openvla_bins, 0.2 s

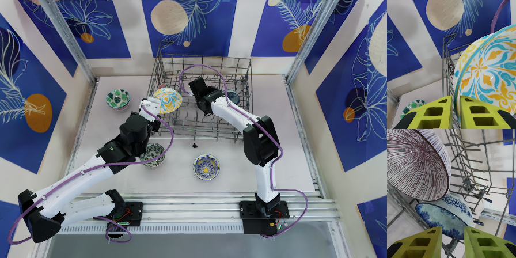R 101 -163 1008, 31 -33 89, 39 -81 -44, 18. L -153 -88 764, 10 -77 63, 94 28 20, 4. Camera 960, -1 -51 -86

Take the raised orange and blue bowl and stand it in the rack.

119 134 101 117 89 141 50 133 124 130 130 129 127 1
